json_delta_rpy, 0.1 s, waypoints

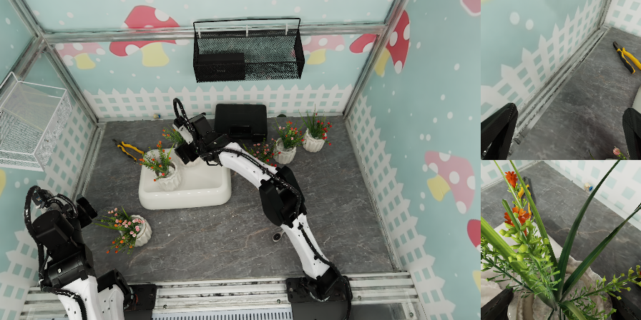R 480 120 153, 52 57 -64, 74 -68 0, 86. L 211 436 232, 77 52 -37, 56 -83 0, 91. Camera -133 -45 957, 56 -3 -83, -4 -100 1

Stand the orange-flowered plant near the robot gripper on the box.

{"right": {"position": {"x": 0.0, "y": 0.2, "z": 0.0}, "rotation": {"roll": 0.3, "pitch": -0.2, "yaw": -0.5}, "grip": 1.00}, "left": {"position": {"x": -0.1, "y": -0.1, "z": 0.3}, "rotation": {"roll": 0.3, "pitch": -0.2, "yaw": 0.2}, "grip": 1.00}}
